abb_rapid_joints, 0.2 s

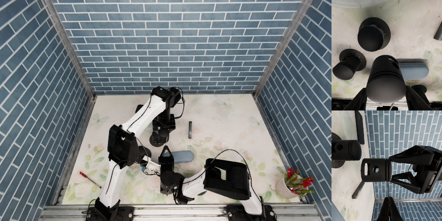R joints 77 122 51 72 76 -94, 253 58 145, 100 1 0, 0 3 100, 2. L joints -35 126 127 -92 0 -40, 341 69 162, -2 1 -100, 9 -100 -1, 56. Camera -130 62 889, 64 0 -77, -1 -100 0
T_ROB_R: MoveAbsJ [77.4,121.6,51.4,72.4,76.3,-93.6], vmax, fine, tool0;
T_ROB_R: g_MoveTo 1.8;
T_ROB_L: MoveAbsJ [-34.9,126.1,127.0,-91.9,0.0,-40.1], vmax, fine, tool0;
T_ROB_L: g_MoveTo 56.1;

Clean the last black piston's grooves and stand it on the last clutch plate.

T_ROB_R: MoveAbsJ [77.6,121.4,51.3,72.7,76.1,-93.7], vmax, fine, tool0;
T_ROB_R: g_MoveTo 0.0;
T_ROB_L: MoveAbsJ [-34.8,125.5,126.2,-91.3,0.2,-67.1], vmax, fine, tool0;
T_ROB_L: g_MoveTo 15.0;
